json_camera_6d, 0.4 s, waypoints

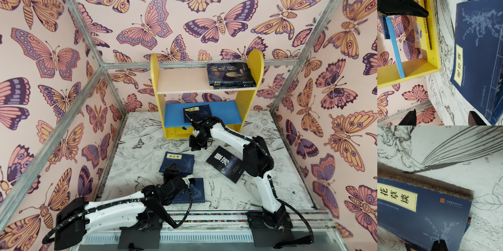R 22 141 911, -38 60 70, 92 25 30, 0. L -75 224 797, 10 -40 91, -7 91 41, 48. Camera 883, -2 -64 -77
{"right": {"position": [0.022, 0.141, 0.911], "rotation": [-0.006, -0.759, 0.651, 0.923, 0.246, 0.295], "gripper": 0.000}, "left": {"position": [-0.075, 0.224, 0.797], "rotation": [0.992, 0.110, -0.063, -0.075, 0.908, 0.411], "gripper": 0.048}}

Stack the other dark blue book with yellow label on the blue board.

{"right": {"position": [0.008, 0.176, 0.950], "rotation": [-0.007, -0.759, 0.651, 0.924, 0.244, 0.296], "gripper": 0.000}, "left": {"position": [-0.075, 0.239, 0.822], "rotation": [0.992, 0.114, -0.054, -0.083, 0.911, 0.405], "gripper": 0.049}}
